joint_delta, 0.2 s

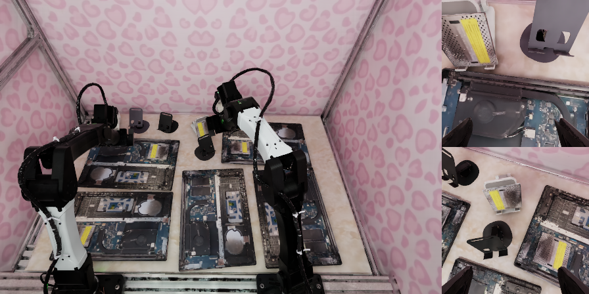R joints 22 125 121 -54 -2 3, 510 -99 172, 48 23 -85, 34 -94 -6, 91. L joints 0 119 87 -23 -3 -3, 529 317 73, 56 7 -82, 9 -100 -3, 90. Camera -139 -80 882, 62 -2 -79, -1 -100 2

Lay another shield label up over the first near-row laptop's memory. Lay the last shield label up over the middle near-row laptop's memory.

R512531483646502468501 L535481449669516528501
